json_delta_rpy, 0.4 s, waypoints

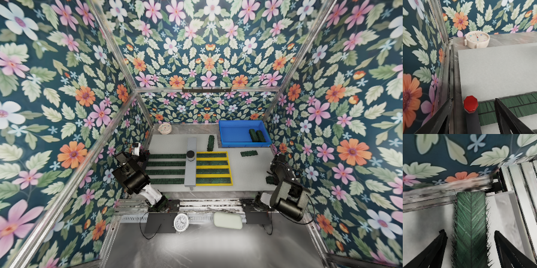R 141 -491 57, -10 -54 -84, -98 18 0, 64. L 357 509 109, 89 -17 -43, -17 -98 2, 58. Camera -119 63 898, 63 0 -77, -1 -100 0

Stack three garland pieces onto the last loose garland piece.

{"right": {"position": {"x": -0.5, "y": 7.9, "z": -18.8}, "rotation": {"roll": 1.5, "pitch": 0.5, "yaw": 1.0}, "grip": 0.70}, "left": {"rotation": {"roll": 0.0, "pitch": -0.1, "yaw": -0.1}}}
